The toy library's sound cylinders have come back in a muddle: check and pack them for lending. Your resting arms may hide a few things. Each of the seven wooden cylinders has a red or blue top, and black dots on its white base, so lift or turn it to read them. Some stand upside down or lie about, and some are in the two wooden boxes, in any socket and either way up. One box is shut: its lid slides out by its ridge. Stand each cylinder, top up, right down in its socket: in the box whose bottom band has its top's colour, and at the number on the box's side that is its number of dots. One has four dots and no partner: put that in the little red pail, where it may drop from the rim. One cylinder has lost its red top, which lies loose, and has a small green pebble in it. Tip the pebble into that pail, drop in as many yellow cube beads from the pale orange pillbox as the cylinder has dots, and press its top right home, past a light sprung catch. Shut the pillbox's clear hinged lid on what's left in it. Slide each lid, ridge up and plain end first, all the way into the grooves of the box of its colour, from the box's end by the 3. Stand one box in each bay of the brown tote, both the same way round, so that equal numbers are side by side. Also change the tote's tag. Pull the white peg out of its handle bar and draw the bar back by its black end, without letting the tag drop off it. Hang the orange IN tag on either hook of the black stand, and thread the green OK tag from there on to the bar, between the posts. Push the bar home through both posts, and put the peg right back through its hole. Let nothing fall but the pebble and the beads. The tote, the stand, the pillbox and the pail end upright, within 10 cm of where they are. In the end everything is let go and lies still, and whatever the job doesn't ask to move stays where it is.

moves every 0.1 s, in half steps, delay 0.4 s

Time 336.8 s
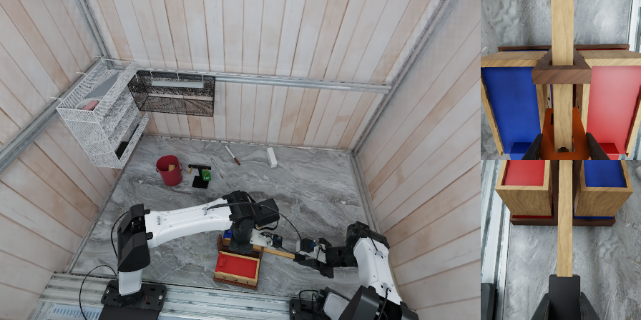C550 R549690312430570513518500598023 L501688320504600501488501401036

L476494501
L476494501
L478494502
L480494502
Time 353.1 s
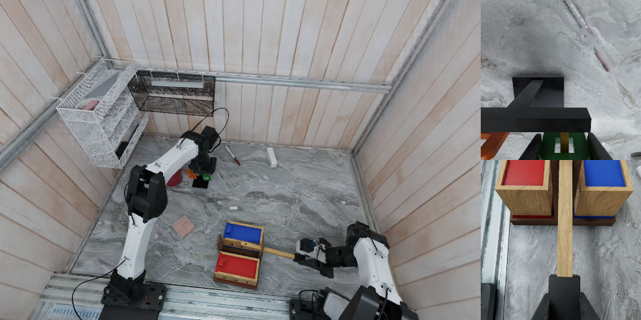C550 R550690312430570513518500598023 L462701396501599516600499497036

L500500496
L498500496
L497494494498500500490
L495486494498498498490
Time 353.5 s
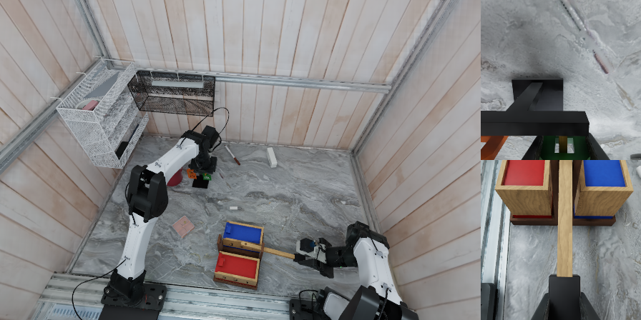C550 R550690312430570513518500598023 L463701396501599516600499496035

L497486494
L498486496
L500486498
L500486502
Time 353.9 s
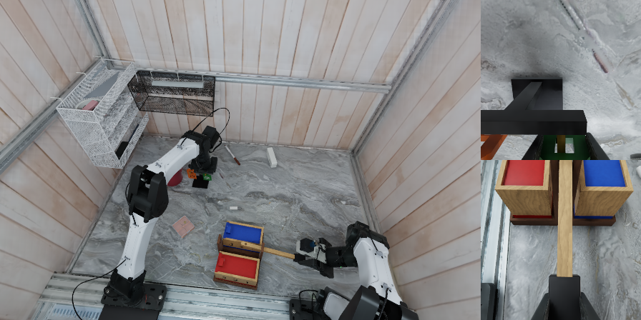C550 R550690312430570513518500598023 L463701396501599516600500496035

L500486504
L500486504
L502486504
L504488504
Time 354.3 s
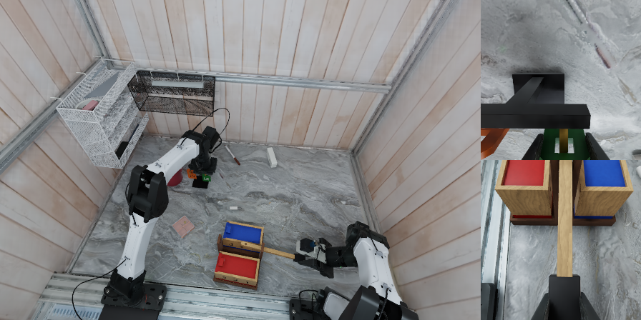C550 R550690312430570513518500598023 L462701395500599514600501496035

L504488504
L504490502
L504492502
L502494500
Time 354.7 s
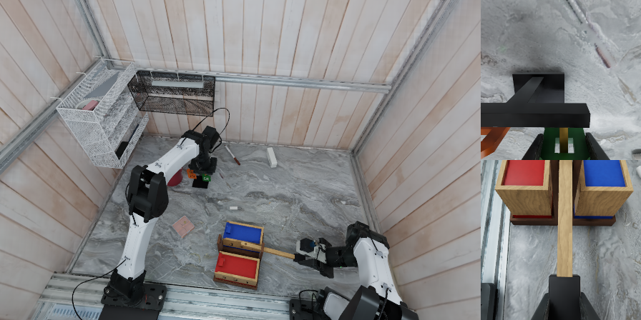C550 R550690312430570513518500598023 L462700395500599514600501496035

L502494500
L500494500
L500494500
L500494500
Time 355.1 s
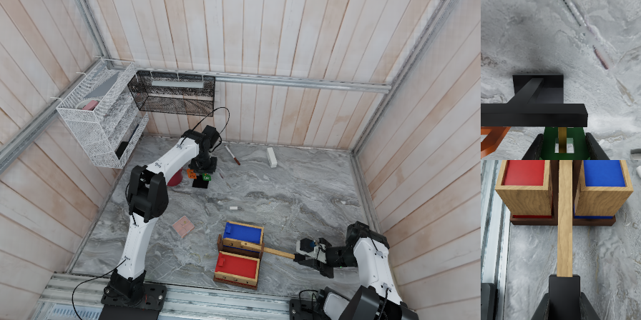C550 R550690312430570513518500598023 L463700395501599514600500496035

L500496500
hold
hold
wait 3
L497502490
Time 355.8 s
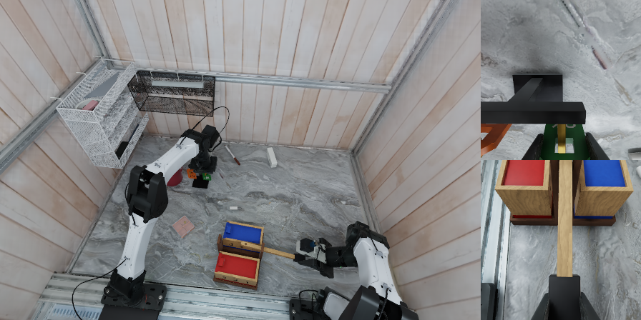C550 R550690312430570513518500598023 L463699395501599515600500497035

L496504482
L495504476
L496506480
L498508484
L500508486
L502508486
L503508492
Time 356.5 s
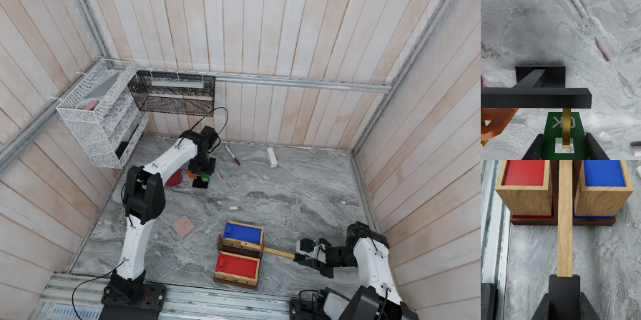C550 R550690312430570513518500598023 L461699392501599514600500497035

L504510496
L504510500
L504510500
L504510498
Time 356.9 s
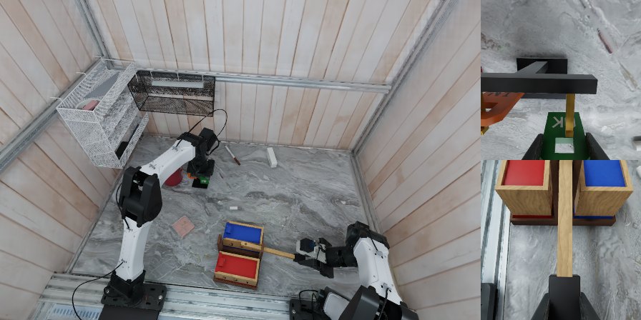C550 R550690312430570513518500598023 L461698389501599514600500497035

L504510498
L502510498
L502506500
hold
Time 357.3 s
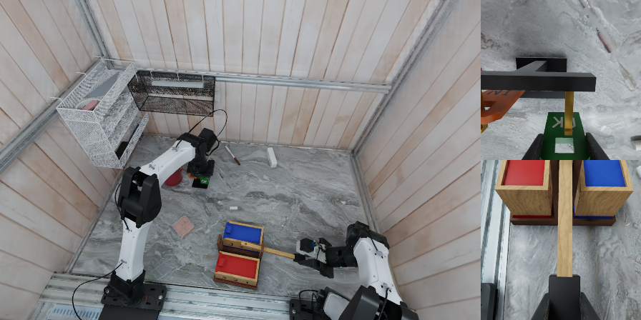C550 R550690312430570513518500598023 L461699390501599515600499497035

hold
hold
hold
L506480461496518504490
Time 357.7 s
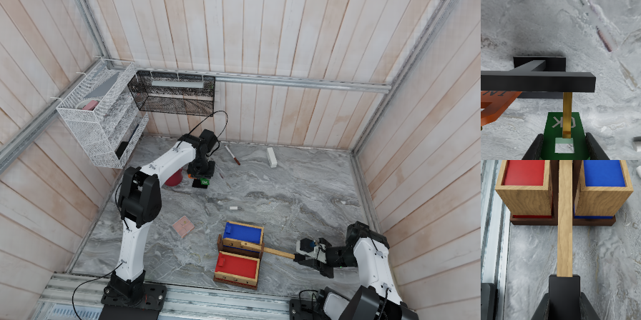C550 R550690312430570513518500598023 L461699389501599515600499497035

L511456424493534507490
L531438382491562509490
L549428364491580509490
L554432355491592511490
L552442353489596513490
L546442358489598513490
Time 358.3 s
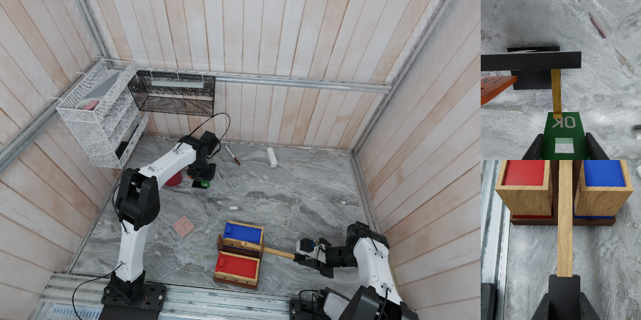C550 R550690312430570513518500598023 L463695382501599513599501485035

L542438360491598511490
L543432364495600509490
L547426366497600506490
L558430375502602502490
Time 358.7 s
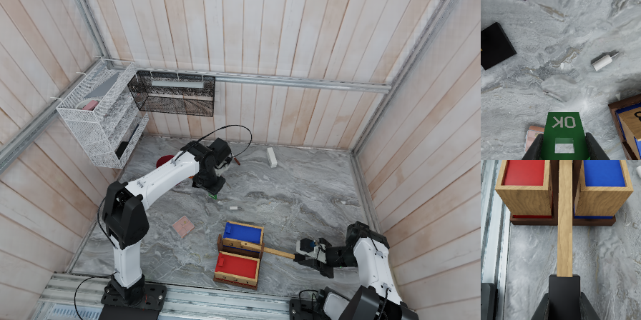C550 R550690312430570513518500598023 L474683361504599512581504441035

L567438382504602500490
L562492388499592506490
L557540397495584513490
L528586424490560521490
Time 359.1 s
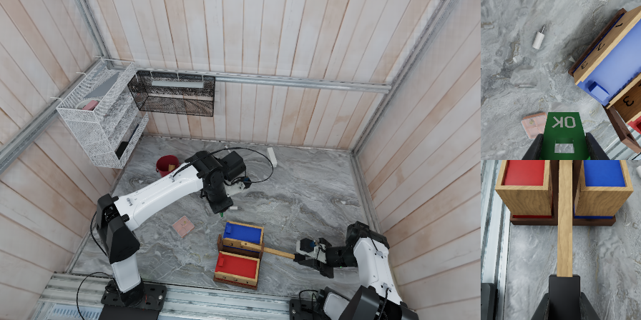C550 R550690312430570513518500598023 L484672341507599509541506409035

L506616451487540528490
L504608479488520521490
L510586497493510513490
L514550502496506502490
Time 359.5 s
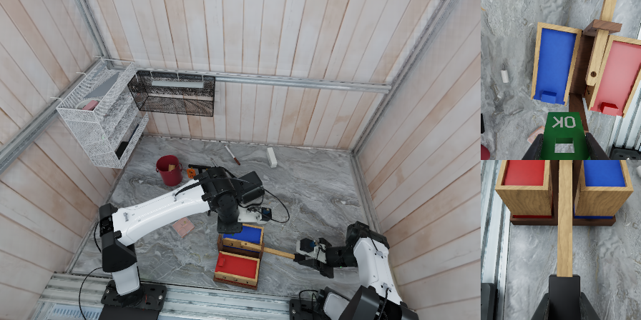C550 R550690312430570513518500598023 L494671324508599506497507400035

L513528505
L508520501
L504518500496504504490
L500518498494504505490
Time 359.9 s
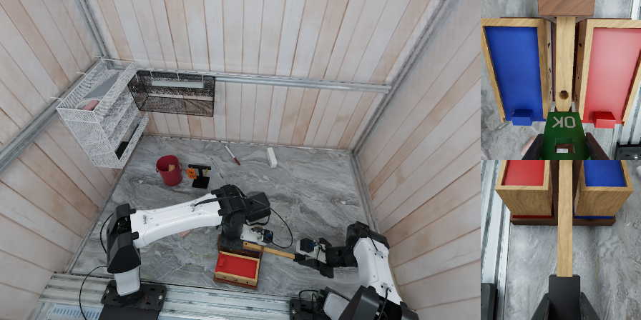C550 R550690312430570513518500598023 L494684321500600503490503401035

L498518498495504507490
L500518498495502507490
L500514498496502504490
L498506498
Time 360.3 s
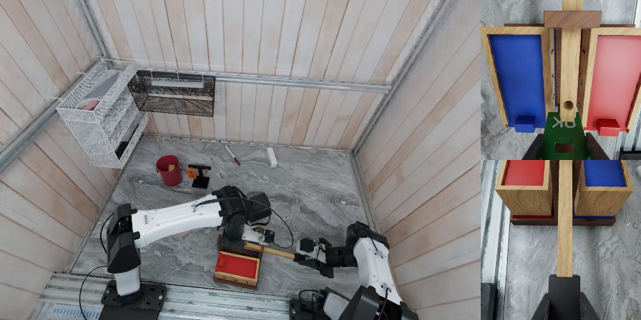C550 R550690312430570513518500598023 L495684322502600504490504401036

hold
hold
hold
hold
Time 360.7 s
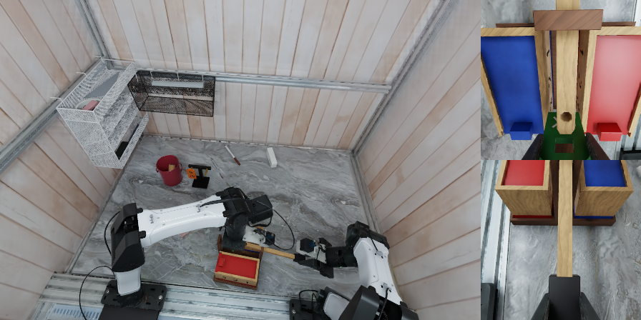C550 R550690312430570513518500598023 L495687321499600502488501401036

hold
hold
hold
L500496500
hold
L500496500
L500496500
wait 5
L510498499
L520502496500500498490
L518502498
L518502500
L516504500
L514504500
L524506499
L532508496
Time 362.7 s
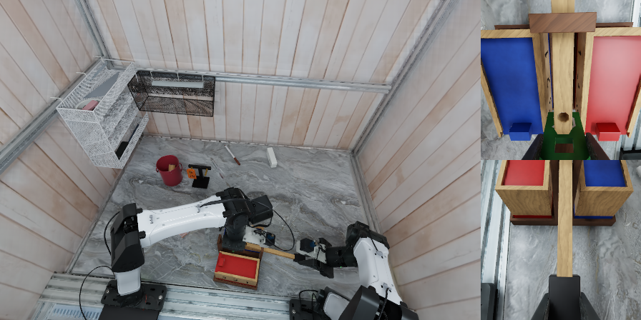C550 R550690312430570513518500598023 L496687321500600501487501401036

L534512496
L528516495
L524516497
L528516497
L532516496
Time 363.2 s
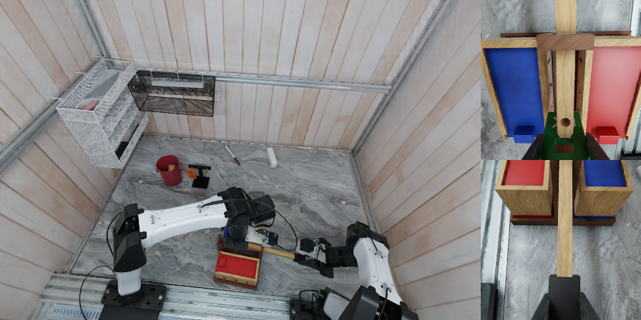C550 R550690312430570513518500598023 L499686321502600502487502401036

L534516496
L534514496
L526512499
L522508499
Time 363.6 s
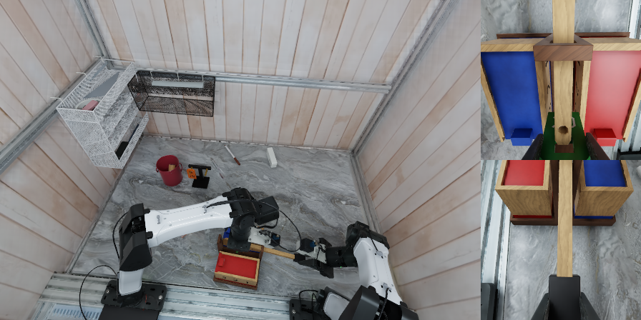C550 R550690312430570513518500598023 L499686320498600501488501401036

L520510502
L520510502
L516508500
L508506501
